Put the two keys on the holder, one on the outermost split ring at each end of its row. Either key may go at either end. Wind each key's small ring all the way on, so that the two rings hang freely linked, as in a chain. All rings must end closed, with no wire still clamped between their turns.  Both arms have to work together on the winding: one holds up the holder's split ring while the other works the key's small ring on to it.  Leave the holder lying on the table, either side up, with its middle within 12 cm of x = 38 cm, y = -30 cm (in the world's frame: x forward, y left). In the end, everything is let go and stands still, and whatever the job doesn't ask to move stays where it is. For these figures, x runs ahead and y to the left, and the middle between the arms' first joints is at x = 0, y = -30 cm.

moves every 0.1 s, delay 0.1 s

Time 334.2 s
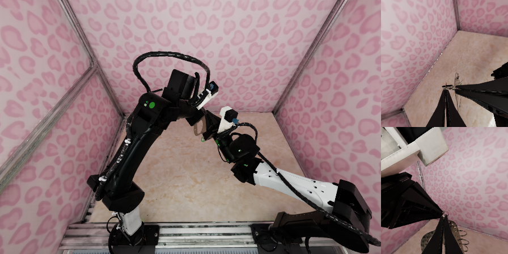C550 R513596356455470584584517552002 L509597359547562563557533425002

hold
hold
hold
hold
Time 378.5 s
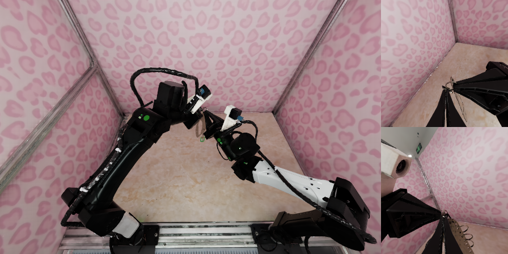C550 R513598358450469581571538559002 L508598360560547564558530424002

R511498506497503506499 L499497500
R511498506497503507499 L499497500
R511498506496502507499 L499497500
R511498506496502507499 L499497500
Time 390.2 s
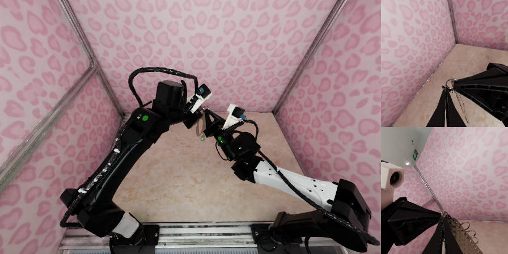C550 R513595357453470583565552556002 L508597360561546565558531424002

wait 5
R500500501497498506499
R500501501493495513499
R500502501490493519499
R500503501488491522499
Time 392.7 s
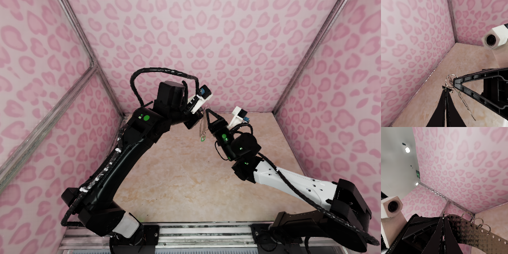C550 R514596358454468583522586545002 L509598360560547564557530424002

R497505501 L500497500
R497505500 L500497500
R498504501 L500497499
R498504501 L500497499
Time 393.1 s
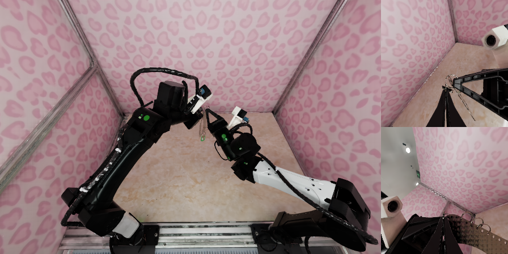C550 R514596358454468583522586546002 L508598360560547564558530424002

R498504501 L500498499
R499504501 L500498499
R499504501 L500498499
R498504501 L500498499
R499504501 L500498499
R499504501 L501497499
R499503500 L501497499
R499503500 L501497499
R499503500 L501497499
R499502500503503492499 L501497499
R498501499506505486499 L501497499
R498500499509507481499 L500497499
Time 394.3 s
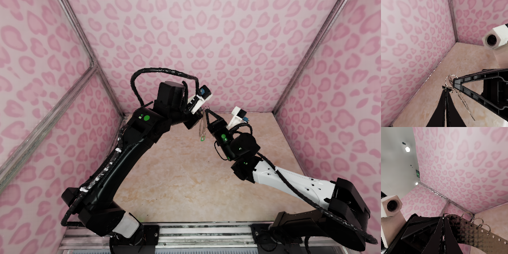C550 R514596358454468583528583548002 L508598360560548565558530424002

R498499499511509478499 L500496499
R499498499512510477499 L500496499
R499497499512510476499 L501496499
R499496499513511476499 L501496499
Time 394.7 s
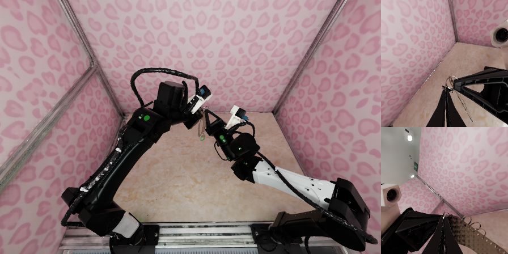C550 R513597358453469583546571553002 L508598360560548565558530424002

R500495499513511476499 L500496499
R500494499513511477499 L500497499
R501492499513511478499 L500498499
R502491500513511478499 L500498499
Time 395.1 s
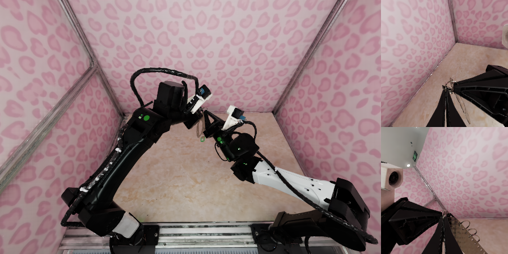C550 R512598357452471583567549556002 L508597360560547565558530424002

R503490500513511478499
R503487500511508485499
R504481498509505494499 L500507502
R505476497508503501499 L501513503496500502500
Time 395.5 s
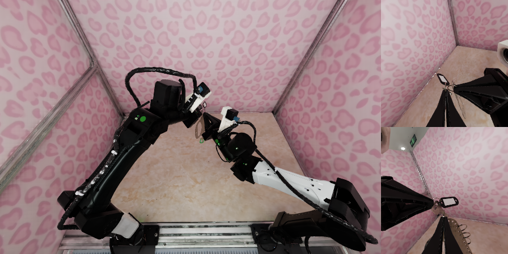C550 R512602358452477584578532553002 L508594359562543566558532425002

R505474496507502504499 L501514503496500502500
R505473496507501506499 L502514503496500502500
R505472496507501506499 L502514503496500502500
R505473495506501507499 L502514503496500502500
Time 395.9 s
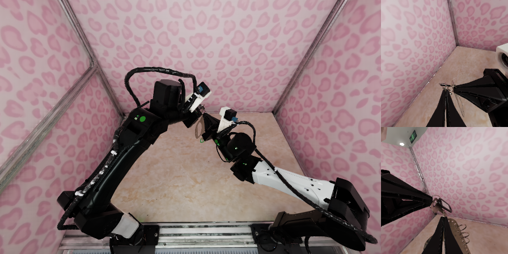C550 R512602359452477585580529553002 L508594359562543566558532425002

R505474496506500507499 L501512502496500502500
R504480496505500506499 L500509500497500502500
R502486496503499504499 L500506499
R501489496502499503499 L500505499
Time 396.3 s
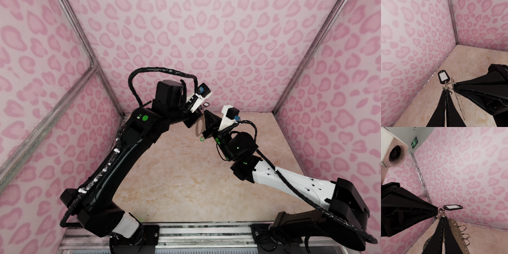C550 R513597358454471584579531553002 L508596360561545565558531425002

R500494497 L499504499
R500495497 L500503499
R500495497 L500503499
R501495498 L500503499
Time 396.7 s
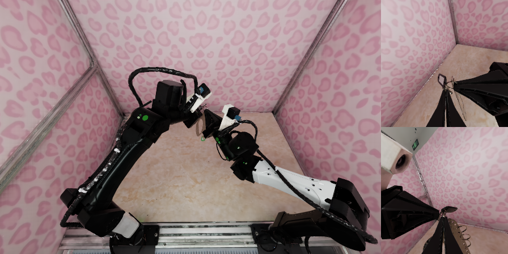C550 R513597358454471584579531553002 L508596360561545565558531425002

R501495498 L500503499
R502496499 L500502499
R502496499 L500502498
R502496499 L500502498
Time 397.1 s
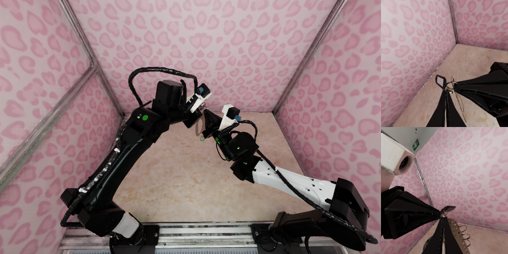C550 R513596358454471584578531554002 L508596360560546565558531425002

R502497499 L500502498
R502497500 L500502499
R502498500 L501501499
L501499500
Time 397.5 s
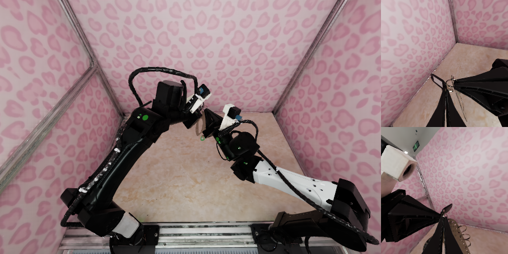C550 R513593357455468583578532554002 L508599359560549563557529423002

R499509502 L502493502503500498500
R497513504498500497499 L501491503504499498500
R497514503498500496499 L501491503504499498500
R497513503498500497499 L501491503504499498500
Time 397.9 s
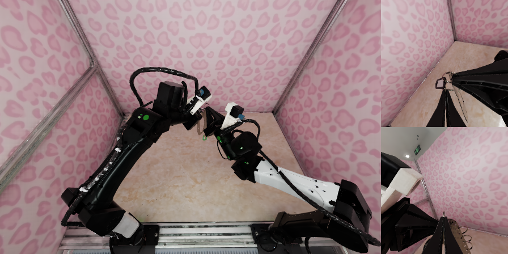C550 R514592357455467583577532555002 L508599359560549563557529423002

R496513502498500497499 L500492504504499498500
R496513502498500497499 L499494503503499499500
R497513503498500497499 L498496502
R497511503498500497499 L497498501
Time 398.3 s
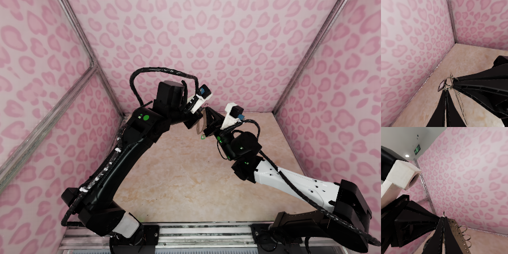C550 R514593357455467583578532554002 L509597360561547564557530424002

R497508502 L497500500
R497506502 L497500500
R498505501 L498500500
R498504501 L498499499
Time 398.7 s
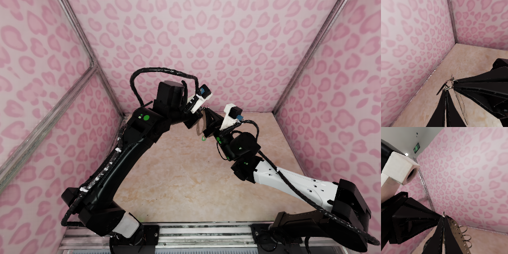C550 R513594357455469584578532554002 L509597360561547564557530424002

R499502500 L498499499
L499498499
L499498499
L499498498
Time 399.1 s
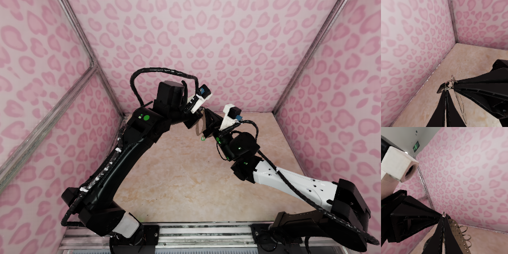C550 R513595357454470584578532554002 L508598360560547565558530424002

L499498498
L500498498
hold
hold
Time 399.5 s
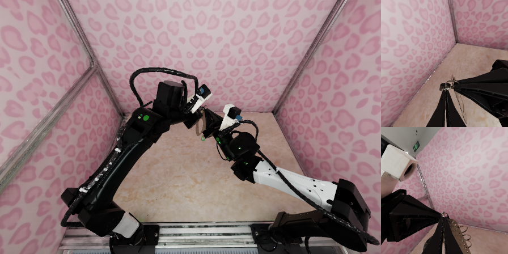C550 R513595357454470584578531554002 L508597360560546565558531424002

hold
hold
hold
hold
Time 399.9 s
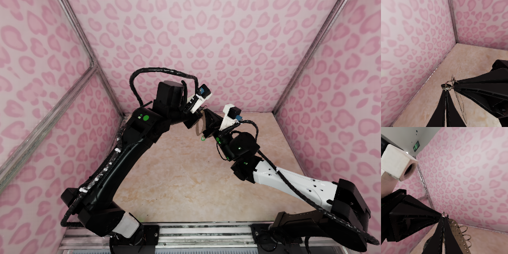C550 R513595357454470584578531554002 L508597360560546565558531424002

hold
hold
hold
hold
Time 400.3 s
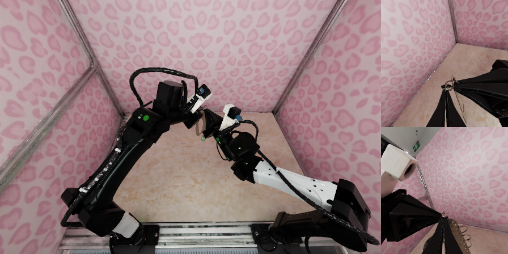C550 R513595357454470584578531554002 L508597360560546565558531424002

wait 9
R499500500
R498500500
R498501500
R498502500
R499502501
R499502502
R500503502
R501503503
R501503502
R499503501
R499503501
R499503501
R499503501
R499502501
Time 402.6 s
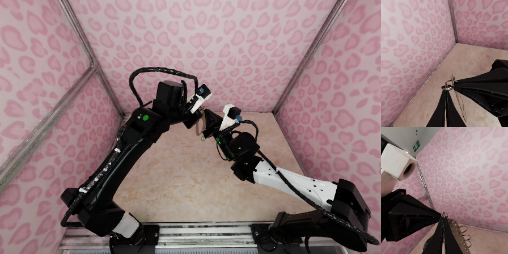C550 R513595357454470584578531554002 L508597360560547565558530424002

R499502501
R499502501
R499502501
R499502501
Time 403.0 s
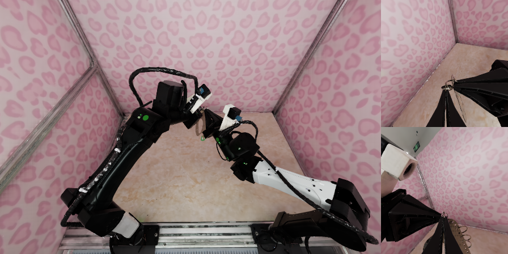C550 R513595357454469583578531554002 L508597360560547565558530424002

R499502501
R499502500
R499502500
R499502500
hold
R499502500
R499502500
R499502500
R499502501
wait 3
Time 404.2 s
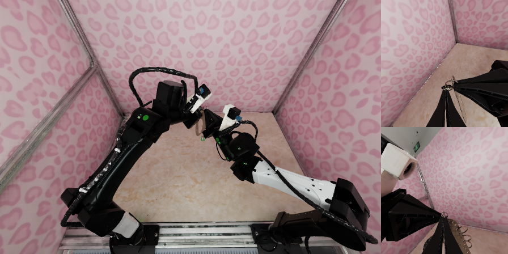C550 R512596358454469583578531554002 L508597360560546565558531424002

hold
hold
R502497500
R503496499
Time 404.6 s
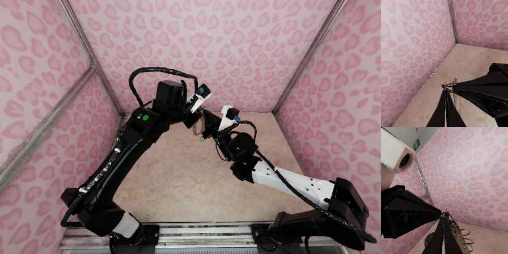C550 R512597358453471584578531554002 L508597360561546565558530424002

R503494499 L499502500
R503494499 L499502500
R503494499 L499502500
R503494499 L499502500
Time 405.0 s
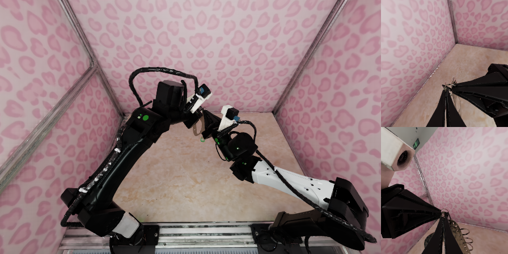C550 R512597358453471584578531554002 L508597360561546565558530424002

R503494499 L499502501
R503494499 L499501500
R503495499 L499502500
R502495499 L499502500
R502495498 L499502500
R502495498 L499502501
R502495498 L499502501
R501495498 L499502501
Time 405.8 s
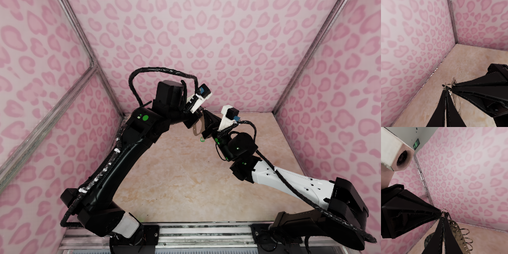C550 R512597358453471583578531554002 L508597360561546565558530424002

R501496499 L499502501
R501496499 L499502501
R501496499 L499502501
R501496499 L499502501
R501496499 L499502501
R501496499 L499502500
R501496499 L499502501
R501497499 L499502500
R501497499 L499502500
R501497499 L499502500
L500502500
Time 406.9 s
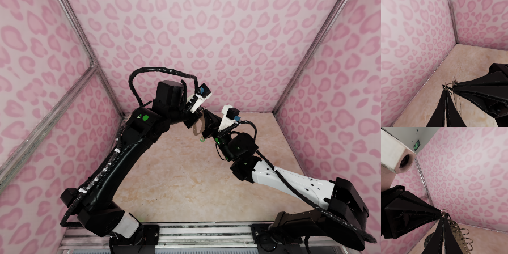C550 R512596358454469583578531555002 L508597360560546565558531425002

L500502500
R499504501
R498506502
R498506502
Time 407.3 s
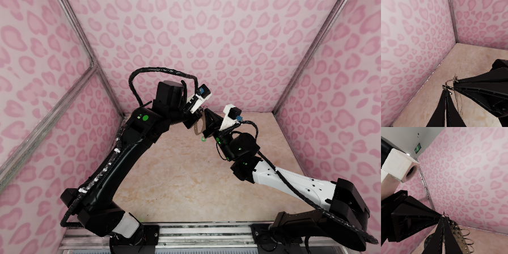C550 R513595357454468583577531555002 L508597360560547565558530424002

R498506502
R498506502
R498506502
R498505502
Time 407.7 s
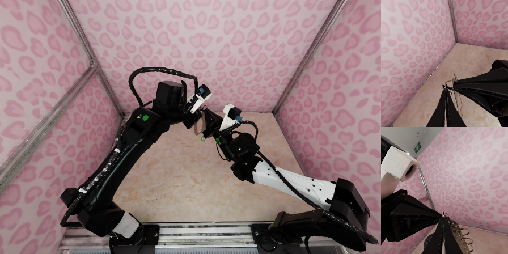C550 R513595357454468583577531555002 L508597360560547565558530424002

R498504501
R499504501
R499504501
R499503501
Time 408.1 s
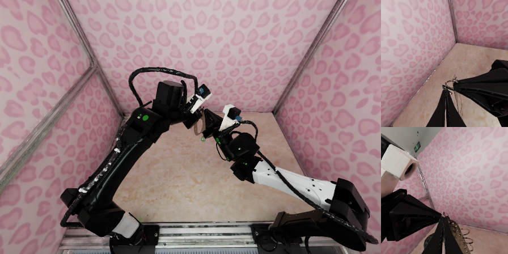C550 R513595357454469583578531555002 L508597360560547565558530424002

R499502501
R499502501
R499502501
R499502502
R501500503
R503499503
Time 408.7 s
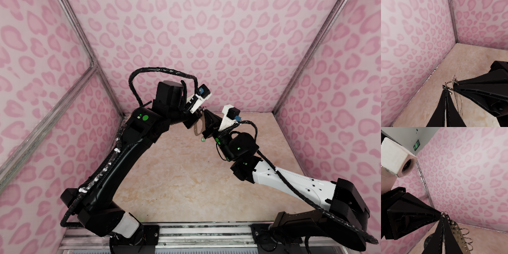C550 R512596357453470583578531554002 L508597360560547565558530424002

R505499504
R507499505
R508499506
R510499506
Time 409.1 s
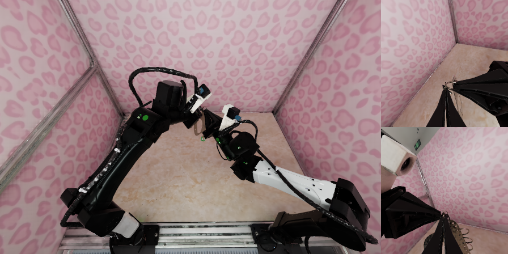C550 R512596358452470582577530556002 L508597360560546565558530424002

R511500506
R512500506500503502499
R512500506500503502499
R512500506499504502499 L501501499
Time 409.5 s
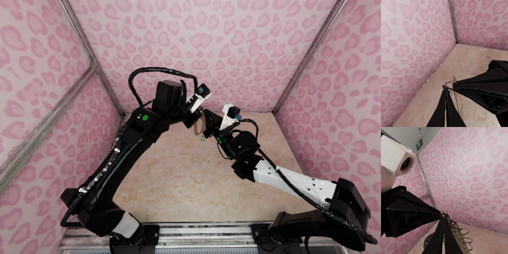C550 R512596358450470581576529558002 L508597360560546565558531425002

R512500506499504502499 L501501499
R512500506499504502499 L501502499
R512501506499504502499 L501501499
R511501505499504502499 L501502498
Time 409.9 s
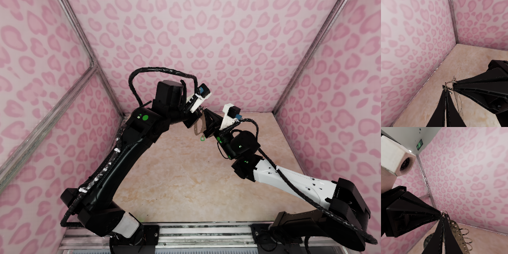C550 R513596358450470581576530558002 L508597361560546565558531425002

R511501505499504502499 L500501498
R510500504500504501499 L499501498
R509500504500504501499 L498500498
R508499504500504501499 L498500498
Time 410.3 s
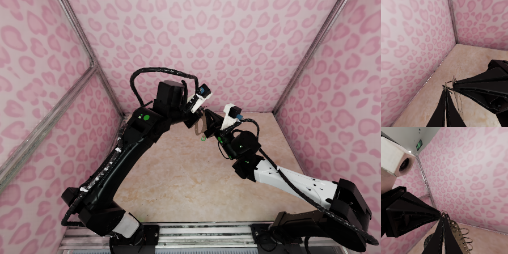C550 R513596358450470581576530558002 L509597360561546565558531424002

R507499505500504501499 L497500498
R507499505500504501499 L497500498
R507500505500504501499 L497500498
R507499505500504501499 L498500498
R507499505500504501499 L497500498
R507499505500504501499 L497500498
R508499505499503503499 L497500498
R508499505498502505499 L497500498
R509499506496501507499 L497500498
R509499506496501508499 L497500498
